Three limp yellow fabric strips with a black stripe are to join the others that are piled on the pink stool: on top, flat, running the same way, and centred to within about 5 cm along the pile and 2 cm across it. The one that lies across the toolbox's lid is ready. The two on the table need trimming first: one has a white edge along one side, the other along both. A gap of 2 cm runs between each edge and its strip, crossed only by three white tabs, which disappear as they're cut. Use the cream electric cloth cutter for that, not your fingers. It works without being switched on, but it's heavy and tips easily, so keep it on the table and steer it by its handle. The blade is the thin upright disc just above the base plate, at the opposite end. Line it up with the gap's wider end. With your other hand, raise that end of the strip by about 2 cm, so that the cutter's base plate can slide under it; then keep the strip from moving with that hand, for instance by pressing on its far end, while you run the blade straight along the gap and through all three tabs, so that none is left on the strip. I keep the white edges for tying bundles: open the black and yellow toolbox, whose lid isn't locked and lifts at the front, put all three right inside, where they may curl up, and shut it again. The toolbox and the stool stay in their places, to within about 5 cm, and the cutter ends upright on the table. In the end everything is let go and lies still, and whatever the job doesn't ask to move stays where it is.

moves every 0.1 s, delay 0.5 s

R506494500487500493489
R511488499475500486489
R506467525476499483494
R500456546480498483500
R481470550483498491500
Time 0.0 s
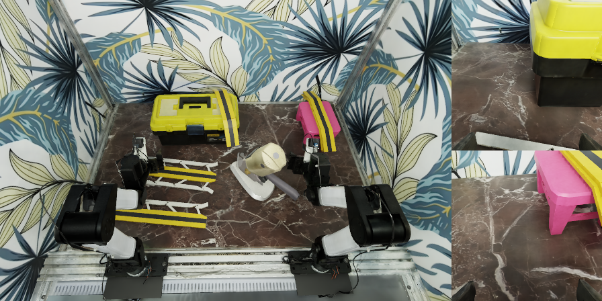C556 R578702387500543590600503498087 L426696384498533594600500502087

R463485545484498498500
R448493533487498502500
R441489528491498504500
R439486523495500504500
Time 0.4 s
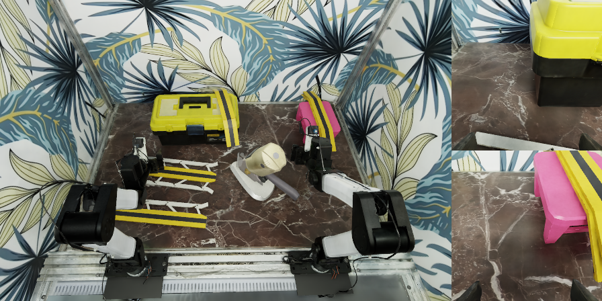C556 R579689398505553584600492499077 L426696384498534594600500502087

R438486520496501503500
R436487518496502500500
R435487517496503498500
R443485514497502497500
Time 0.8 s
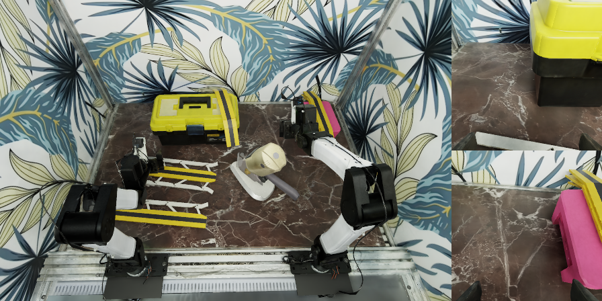C556 R565683412501562579599491506077 L426696384498534594600500502087

R451484510498501497500
R458483506499500498500
R458481505499499499500
R452477507502496503500
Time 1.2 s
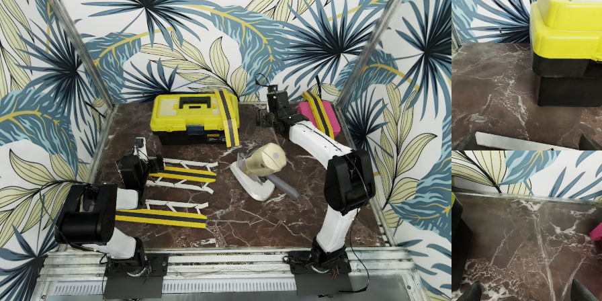C556 R541678419495563577599494511077 L426696384498534594600500502087

R447473509505494507500
R455491509505494507500
R463509509505495507500
R476524507502497504500
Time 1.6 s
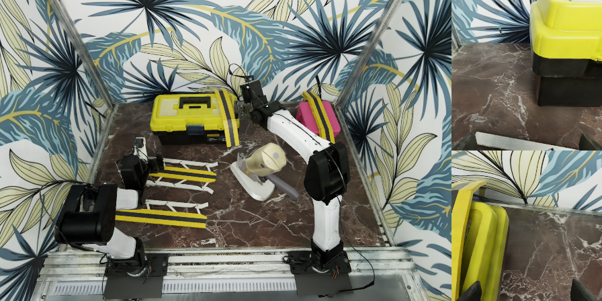C556 R520670423492563577599494515077 L426696384498534594600500502087

R483529507501498502500
R489526506
R493521505501500500500
R495517503500500500500
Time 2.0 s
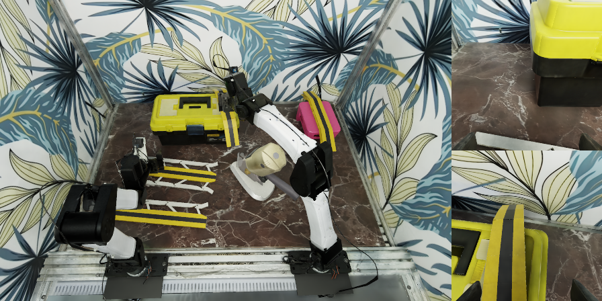C556 R506664425484558580598499521077 L426696384498534594600500502087

R496515502499500499500
R496512501
R497511501
R497509501
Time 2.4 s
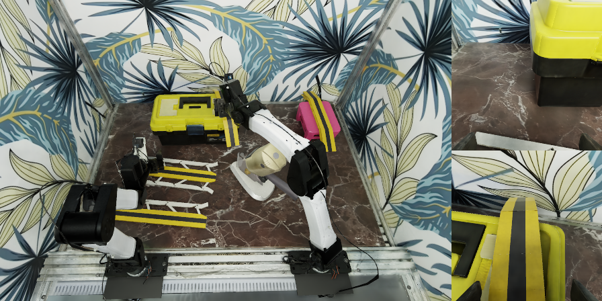C556 R503673425482559579597500523077 L426696384498534594600500502087

R497508501
R497508501
R497508501
R497507501
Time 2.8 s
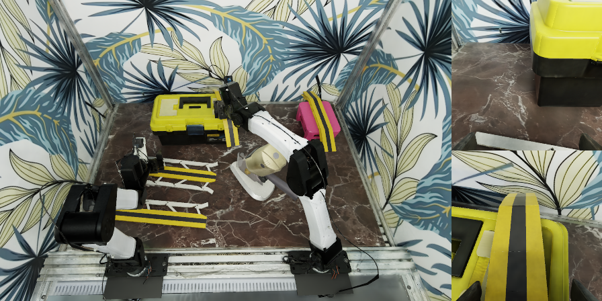C556 R503674426482559578597499523077 L426696384498534594600500502087

R497505500
R498504499
R499503499
R500504499
R501503499
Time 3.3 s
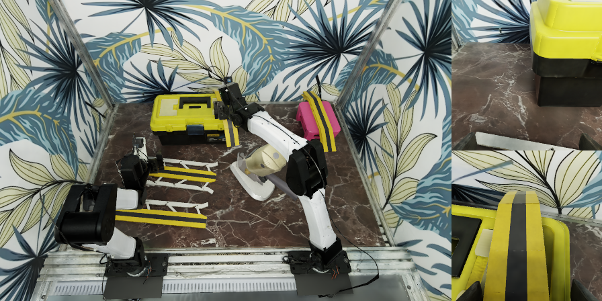C556 R502676426482560578597499523077 L426696384498534594600500502087

R501503499
R501503499
R501503499
R501503499
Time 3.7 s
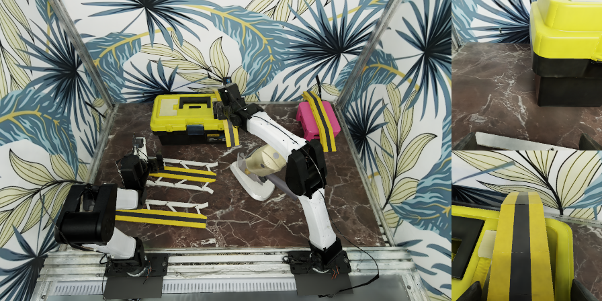C556 R502676426482559579597499523077 L426696384498534594600500502087

R501503499
R501503499
R501503499
R501503499
R501503500
R501503499
R501503499
R501503499
R501503499
R499503499499500499465
R498504498499501499465
R494503497499498500481
R491503497499497501493
R492506495497497500493
R494510493495497499493
R497500487493497498490
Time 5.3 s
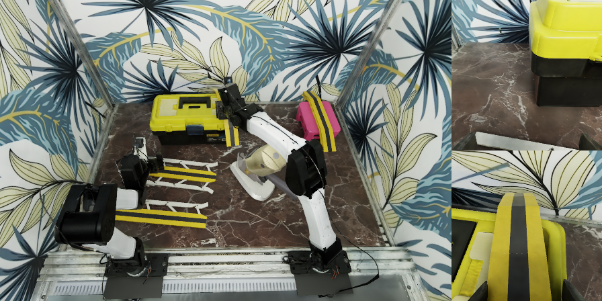C556 R504675427486558580598498519050 L426696384498534594600500502087

R500492482491498496490
R498468476491495496490
R495445475493493497490
R512426484499492501490
R531415492504492504490
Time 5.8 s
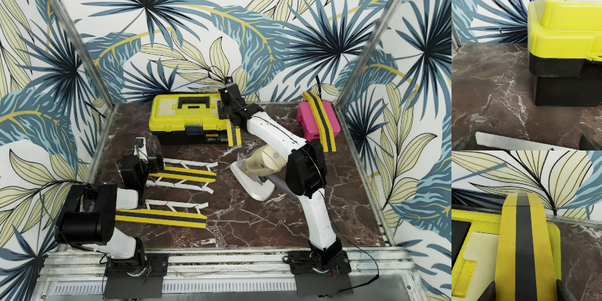C556 R504675427486559580598498519050 L426696384498534594600500502087

R554421497505494504490
R571416502507497506490
R579408506513500508490
R578403505518500509490
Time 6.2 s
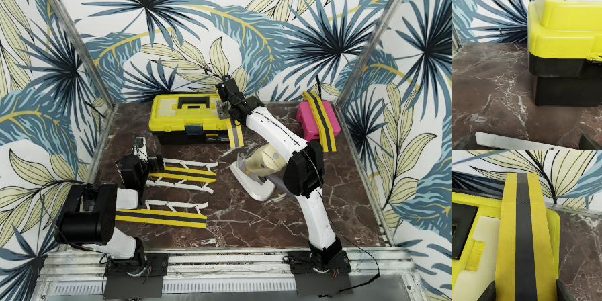C556 R503668421486567573597495524050 L426696384498534594600500502087

R576415501518499508490
R575432499516498506490
R576450498512498504490
R576459499510498503490
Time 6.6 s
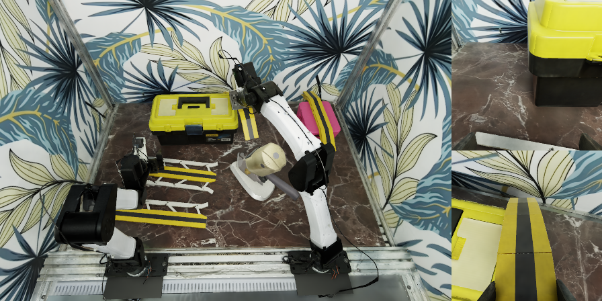C556 R522659424486571569597496525050 L426696384498534594600500502087

R575458499510498503490
R574456496510498503490
R573452496512498503490
R573447499514498502490
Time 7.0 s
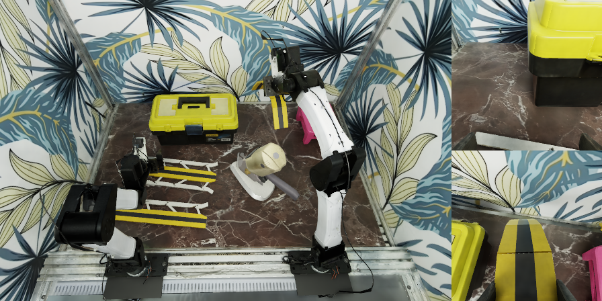C556 R546649426487568572598498520050 L426696384498534594600500502087

R574447506518498500490
R576455510519499498490
R552468510516500497490
R528472511514501497490
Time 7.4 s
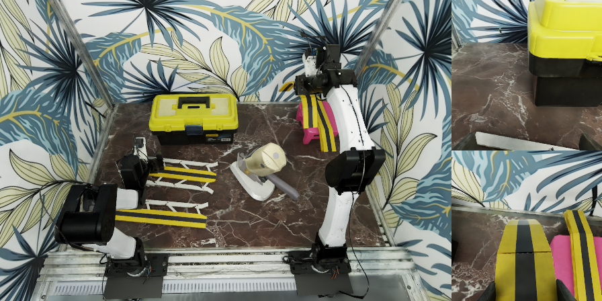C556 R574650428490570570599501514050 L426696384498534594600500502087

R505477513517498496490
R495484515519496496490
R495501511518497496490
R497494509521497495490
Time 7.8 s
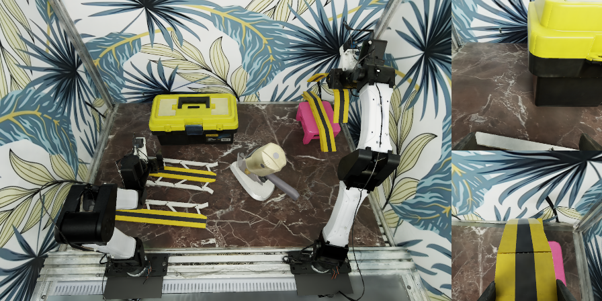C556 R606645430494565576600502506050 L426696384498534594600500502087

R498488509524497495490
R499486511525498494490
R499487513524498495490
R499490514522498495490
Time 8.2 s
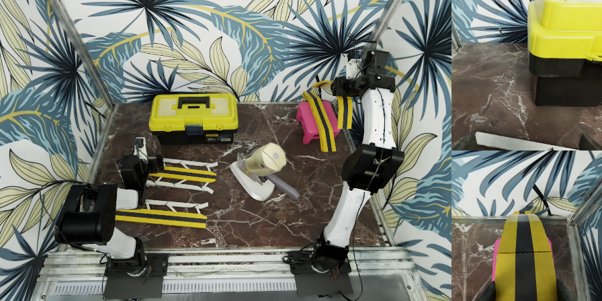C556 R607662431494569572600503506050 L426696384498534594600500502087

R499486514521497496490
R499484515519497496490
R500480515518498496490
R500481514516498497490
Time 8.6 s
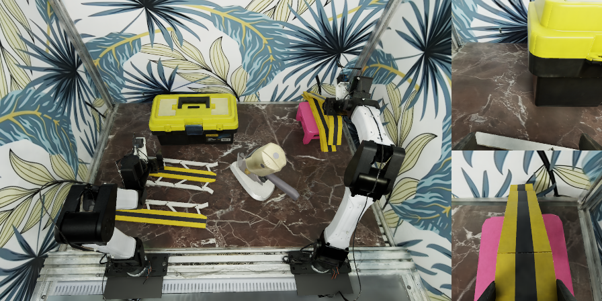C556 R607679429494569572600503506050 L426696384498534594600500502087

R499486510512498498490
R498491506508498499490
R498495503504498499490
R498499500501498500490
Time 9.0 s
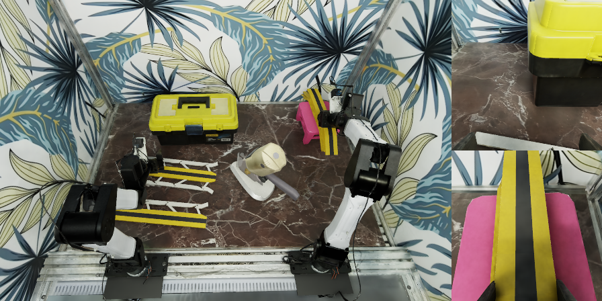C556 R606692428494565576600502506050 L426696384498534594600500502087

R498499499
R498499499
R498499499
R497499499
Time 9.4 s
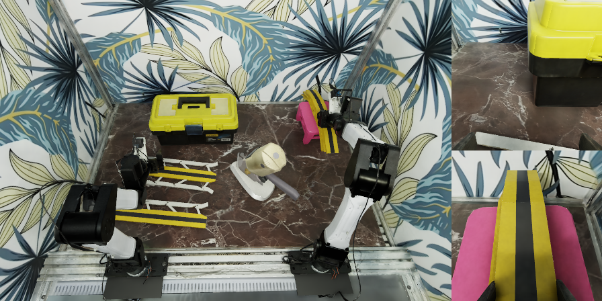C556 R606691430495560580600500507050 L426696384498534594600500502087

R498499499
R498499499
R498499499
R498499499
R498499499
R498499499
R498499499
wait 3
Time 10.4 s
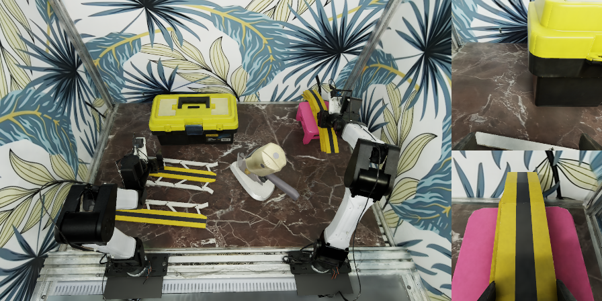C556 R606691430494559580600500508050 L426696384498534594600500502087

hold
R499500499500500501527 L500517483487489492480
R499501498499500501527 L500533465474479485480
R499501496498501501519 L506531456471476481488
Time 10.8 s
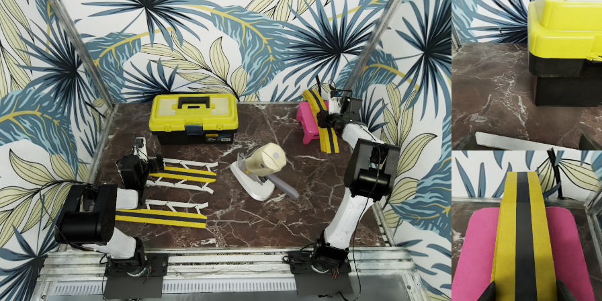C556 R606691430493559580600500508050 L426696384498534594600500502087

R501492500500501499500 L508525455473476480500
R502481501 L508520458475477480500
R502475498501501499500 L509516459476477481500
R502462495500501500500 L510512459476477481500
R502450494 L511509458477477481500
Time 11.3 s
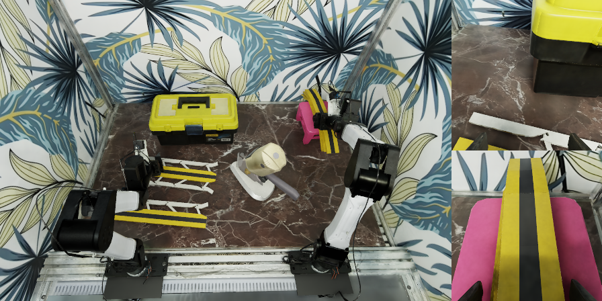C556 R605695428491563577600502509075 L429701378493548588599491513067

R501435494503500500500 L513508456477477481500
R501421496507498498500 L515508453476477481500
R495410482509493498500 L517508453476477482500
R488408466510488498500 L518507453476476483500
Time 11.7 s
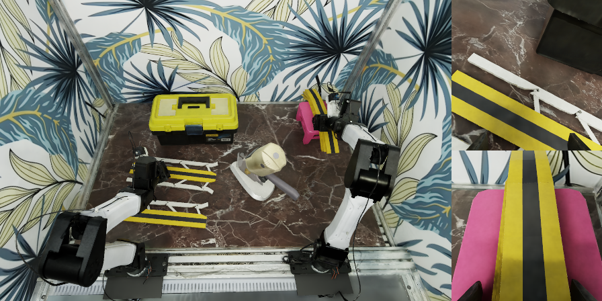C556 R604695425490566574599503510075 L435704368491566574591476533067

R479428447508482499500 L520506454476476483500
R473449439507478499500 L521506454475476483500
R470475431503478498500 L521507453474477483500
R470491429501479497500 L522508452473477483500
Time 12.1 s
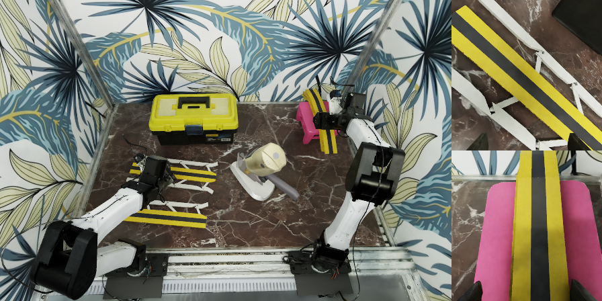C556 R602687421487571569599506512075 L441705359493580560579468552067

R470492429502481497500 L524505449471476482500
R470487431504482497500 L527502448469475480500
R462483436506481500500 L528499450469476480500
R455483440506481503500 L528499452469477480500
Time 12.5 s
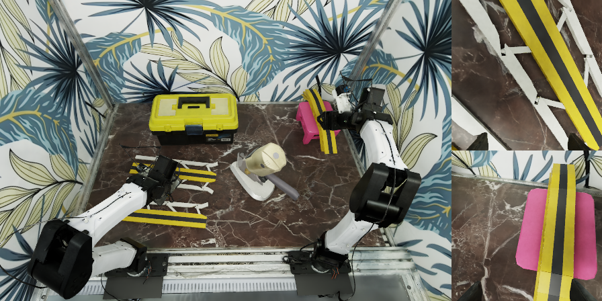C556 R595670403474569568595508529075 L450706348499590543561466572067

R450488443506480506500 L525502463474481482500
R447490445505479508500 L523506473480485484500
R454493451507480507500 L517512478484489488500
R463495456509482505500 L511519479486491492500
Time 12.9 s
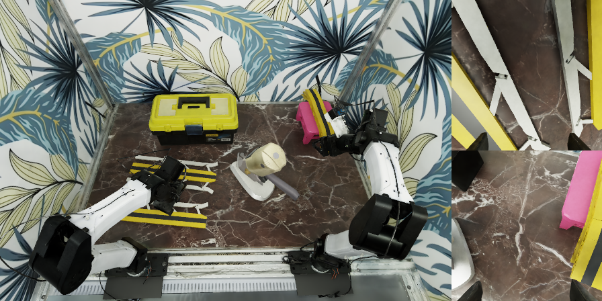C556 R584672374460572556587511548075 L460706336515597520535476591067

R479505466513487497500 L504521481488494496500
R490513475517490491500 L501519484491497499500
R497522488518495489500 L497515486493499501500
R501527499518500489500 L494513486494500503500
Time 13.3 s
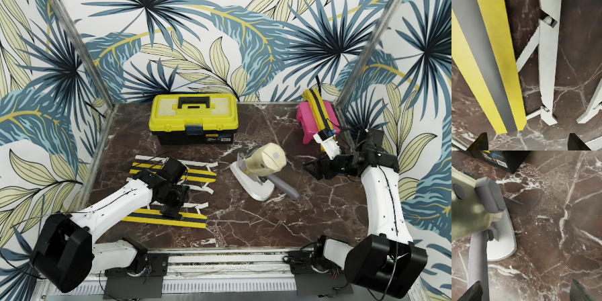C556 R569672354444569546575518564075 L467707330530595507516488598067

R499526513516502490500 L494509487494500503500
R498522522515504492500 L494507487494500503500
R498514527514505494500 L495506488495500503500
R499508528513505496500 L495505488495500503500
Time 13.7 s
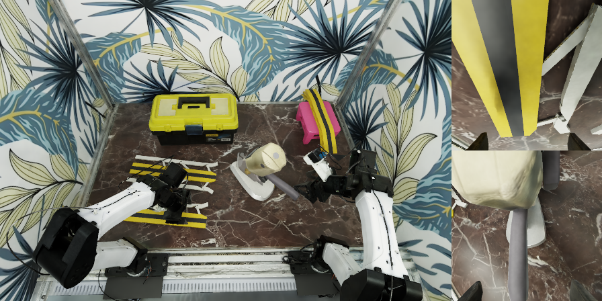C556 R563680340439567543567514573075 L468713327534594502512494599067

R501500527512505497500 L495505488495500503500
R501496526511504497500 L494505488495500503500
R500494521510503498500 L494505489495500503500
R499494516508501498500 L495504491496500502500
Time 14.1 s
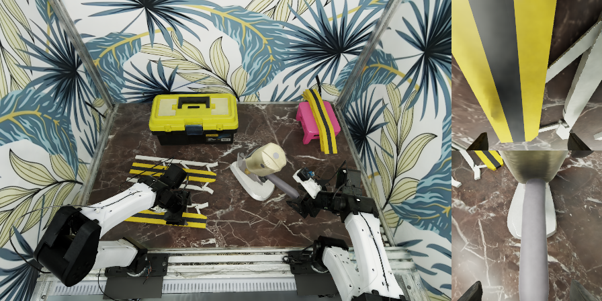C556 R560695337441568544565508576075 L468714327533594502512494599067

R501490515508502499500 L497502494497500501500
R503487516508502499500 L498501497
R504486516509503499500
R504486516509502499500
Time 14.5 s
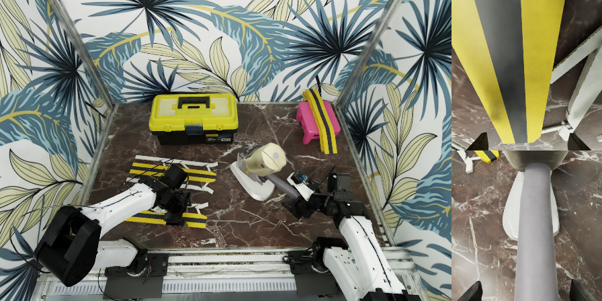C556 R558700339442568544565506576075 L468714325532595500512496599067

R504486516509503499500
R503486516509502498500
R503487514508502499500
R503488512507502499500
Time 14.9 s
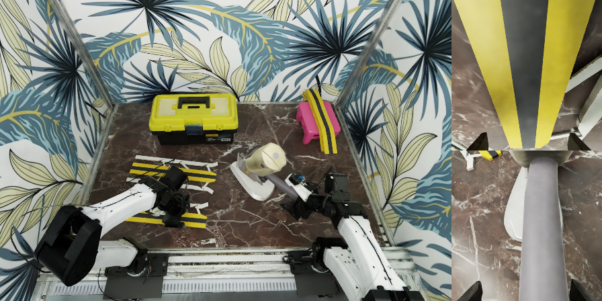C556 R557701338441568543564507576075 L467715324531595497512499599067

R502490509505501499500
R501492506503501499500
R501494504
R500497502
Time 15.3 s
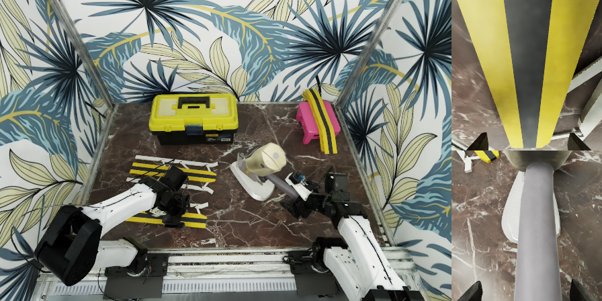C556 R557700340442567546565504576075 L467715323531595497512499599067

hold
hold
hold
R499500498500500500460 L499496498499500501500
